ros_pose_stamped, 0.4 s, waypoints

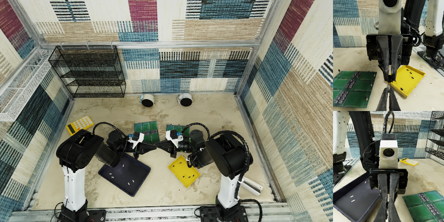R 275 -27 144, 8 100 0, 100 -8 0, 4. L 278 -5 112, -8 -100 0, -100 8 1, 3. Camera -127 -61 884, 63 -1 -77, -3 -100 -1
right_pose: {position: {x: 0.2753, y: -0.0272, z: 0.1438}, orientation: {x: -0.519, y: -0.478, z: -0.522, w: 0.479}}
right_gripper: {position: 0.0036}
left_pose: {position: {x: 0.2783, y: -0.0045, z: 0.1125}, orientation: {x: 0.481, y: -0.516, z: 0.477, w: 0.524}}
left_gripper: {position: 0.0028}

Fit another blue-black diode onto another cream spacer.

right_pose: {position: {x: 0.2770, y: -0.0271, z: 0.1308}, orientation: {x: -0.532, y: -0.473, z: -0.510, w: 0.483}}
right_gripper: {position: 0.0000}
left_pose: {position: {x: 0.2777, y: -0.0050, z: 0.1122}, orientation: {x: 0.482, y: -0.516, z: 0.476, w: 0.524}}
left_gripper: {position: 0.0000}
